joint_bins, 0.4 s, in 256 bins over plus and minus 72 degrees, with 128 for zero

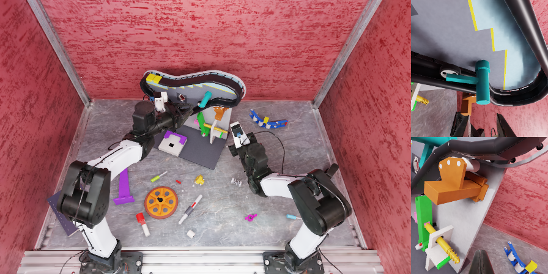R joints 28 98 38 56 14 -19, 436 -125 192, 97 23 -6, 24 -91 35, 0. L joints -18 102 67 30 35 -80, 464 53 276, 59 -80 -7, -6 -13 99, 28. Camera -132 21 962, 57 -3 -82, -1 -100 3

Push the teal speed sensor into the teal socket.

123 128 129 128 118 100 0 128 128 128 128 128 128 77
